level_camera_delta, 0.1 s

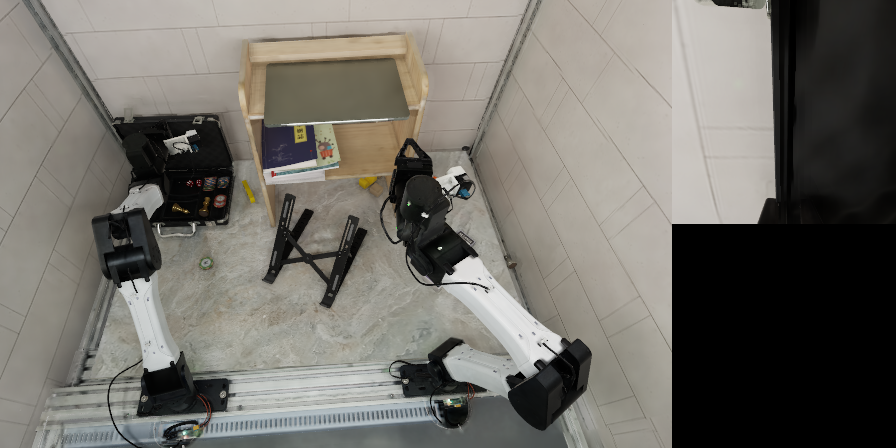R 144 543 543, 6 -3 100, 2 -100 -3, 52. L -492 719 831, -7 -1 100, -2 100 0, 11. Camera 956, 0 83 56, 100 0 0

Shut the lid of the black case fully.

R500500500500500500501 L502505472503503499489
